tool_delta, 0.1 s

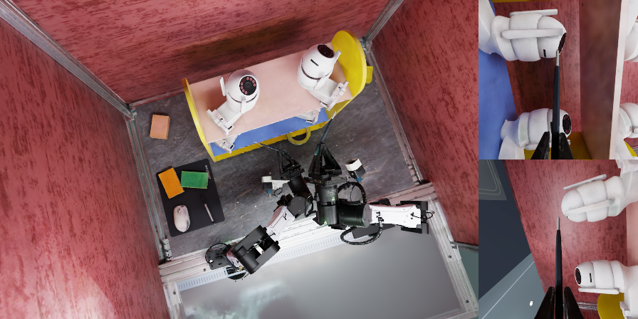R 210 768 143, -13 -22 97, -27 95 18, 7. L 142 1040 177, -46 -11 88, 11 -99 -7, 6. Camera 1328, 0 99 15, 100 0 0

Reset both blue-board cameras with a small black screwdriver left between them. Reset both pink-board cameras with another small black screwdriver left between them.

R462501554501499506493 L454478524497498496494
